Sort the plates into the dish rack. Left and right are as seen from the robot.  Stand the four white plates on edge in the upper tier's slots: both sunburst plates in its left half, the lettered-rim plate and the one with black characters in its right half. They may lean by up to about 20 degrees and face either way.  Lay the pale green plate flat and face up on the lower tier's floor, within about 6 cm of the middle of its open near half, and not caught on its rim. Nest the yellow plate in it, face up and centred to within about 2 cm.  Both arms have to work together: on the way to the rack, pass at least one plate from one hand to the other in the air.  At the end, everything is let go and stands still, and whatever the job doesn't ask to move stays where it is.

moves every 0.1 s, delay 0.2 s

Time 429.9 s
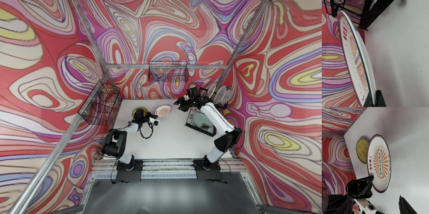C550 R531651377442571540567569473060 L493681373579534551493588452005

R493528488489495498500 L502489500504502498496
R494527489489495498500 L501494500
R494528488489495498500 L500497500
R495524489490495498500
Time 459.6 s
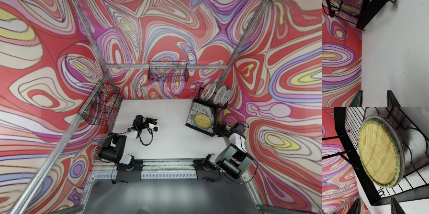C550 R616690352472562574506578437039 L491689364577534554497587451030

R501498500
hold
hold
hold
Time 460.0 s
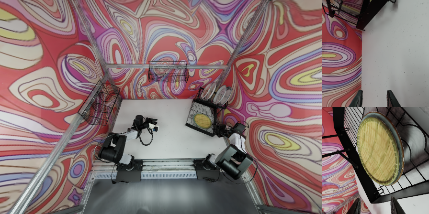C550 R615689352472562573506577437039 L491689364577534554497587451030

hold
hold
hold
hold
hold
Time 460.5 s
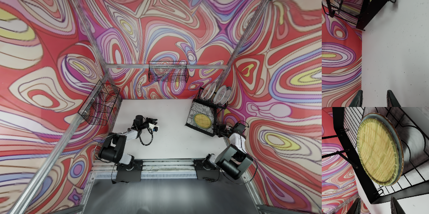C550 R615689352472563573507577437039 L491689364577534554497587451030

hold
hold
hold
hold
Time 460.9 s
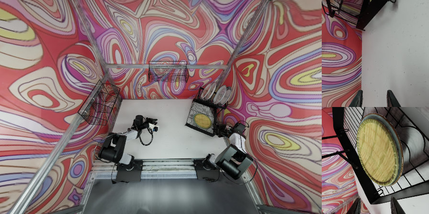C550 R616689352472563573507577437039 L491689364577534554497587451030

hold
hold
hold
hold
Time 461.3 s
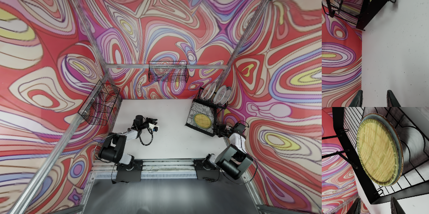C550 R616689352472563573507577437039 L491689364577534554497587451030

done
